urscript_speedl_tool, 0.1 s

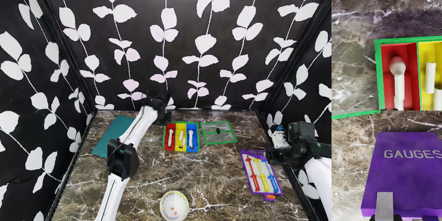R 419 627 341, 3 89 45, 100 -1 -6, 14. L -16 696 582, 16 91 37, 98 -12 -13, 5. Camera 836, -1 72 70, 100 1 0

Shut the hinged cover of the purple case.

speedl(in_tool([-0.138, 0.001, 0.111, -0.01, -0.13, 0.01]), a=5) # right
rq_move(224) # right
speedl(in_tool([0.004, 0.001, -0.012, -0.01, 0.02, -0.03]), a=5) # left
rq_move(243) # left
